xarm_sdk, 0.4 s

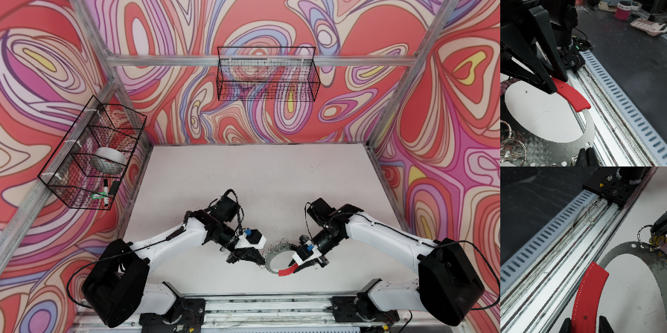R 95 -77 132, -45 72 -54, 84 54 3, 18. L 108 26 155, -45 -81 -37, -89 43 13, 1. Camera -118 59 880, 63 0 -77, -1 -100 0
right.set_servo_cartesian([95.1, -77.2, 132.4, 177.1, -57.5, 125.5])
right.set_gripper_position(163)
left.set_servo_cartesian([108.2, 26.2, 155.2, 160.4, -66.6, -97.6])
left.set_gripper_position(11)

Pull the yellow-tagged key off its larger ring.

right.set_servo_cartesian([139.0, -74.2, 97.6, 177.2, -53.9, 123.7])
right.set_gripper_position(0)
left.set_servo_cartesian([150.8, 25.8, 108.0, 173.3, -57.2, -108.1])
left.set_gripper_position(0)
